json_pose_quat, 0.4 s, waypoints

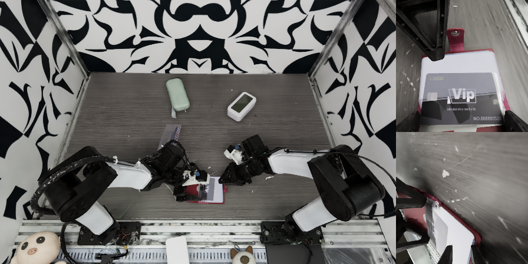R 179 -86 21, -12 70 -71, 8 -70 -70, 18. L 156 4 22, -8 -76 -64, -99 11 -1, 85. Camera -93 18 839, 51 -1 -86, 0 -100 1
{"right": {"position": [0.179, -0.086, 0.021], "rotation": [0.380, -0.922, -0.061, 0.039], "gripper": 0.018}, "left": {"position": [0.156, 0.004, 0.022], "rotation": [0.314, 0.602, -0.678, 0.283], "gripper": 0.085}}

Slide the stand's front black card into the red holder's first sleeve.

{"right": {"position": [0.173, -0.087, 0.009], "rotation": [0.362, -0.929, -0.054, 0.053]}, "left": {"position": [0.159, -0.007, 0.024], "rotation": [0.319, 0.604, -0.673, 0.284], "gripper": 0.080}}
